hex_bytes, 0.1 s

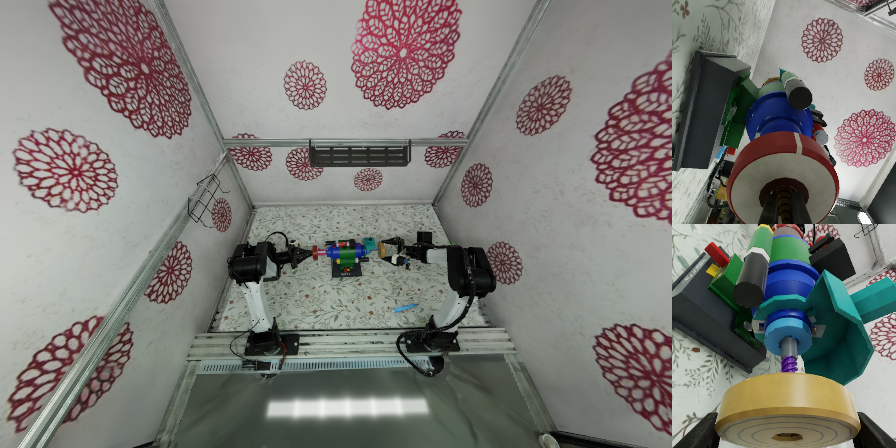R 222 773 497, -96 19 22, -3 -82 57, 75. L -123 773 479, 98 -1 19, -7 -94 34, 7. Camera 878, 0 76 65, 100 0 0

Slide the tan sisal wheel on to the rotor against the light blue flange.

8008057FF800800800A10800800800800800800FFF
